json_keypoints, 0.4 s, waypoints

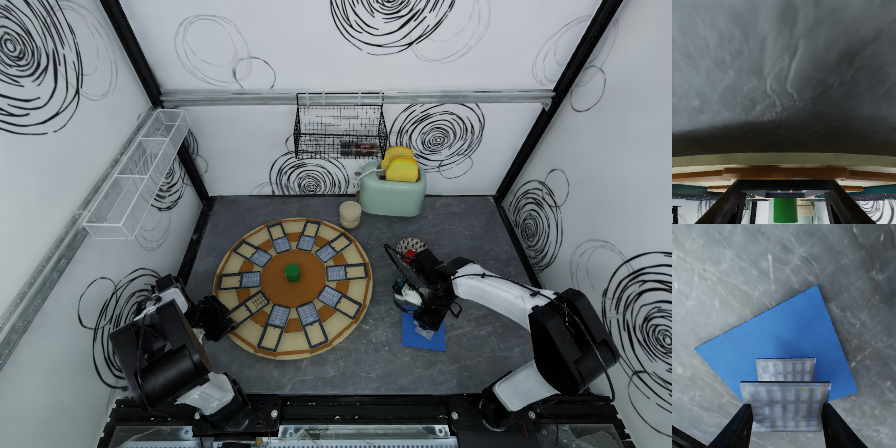R 224 -185 57, 1 1 -100, 82 -58 0, 51. L 231 369 40, 31 -37 -88, 76 65 -1, 53. Camera -123 66 885, 64 0 -77, 0 -100 0
{"right": {"points": [222.8, -185.3, 176.9, 194.8, -164.1, 56.8, 252.7, -205.2, 57.0]}, "left": {"points": [193.6, 413.6, 145.0, 258.7, 393.4, 39.7, 203.2, 345.3, 40.2]}}

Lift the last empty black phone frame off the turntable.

{"right": {"points": [218.1, -139.8, 211.3, 193.5, -118.4, 91.2, 243.1, -162.0, 91.4]}, "left": {"points": [193.9, 413.8, 151.1, 255.4, 390.4, 45.8, 207.1, 348.6, 46.2]}}
